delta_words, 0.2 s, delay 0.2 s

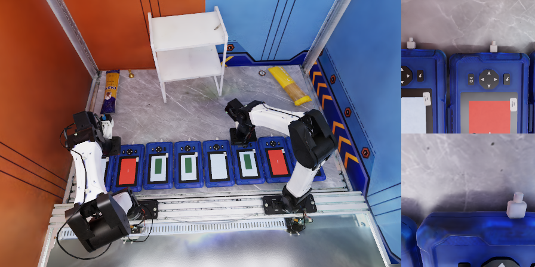R 171 871 443, 0 100 -1, 100 0 5, 0. L -334 776 379, -2 93 36, 100 0 6, 0. Camera 912, 0 87 50, 100 0 0

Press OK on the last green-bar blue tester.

R right 14 up 29 away 1 tipnear 1 L right 0 tipaway 0
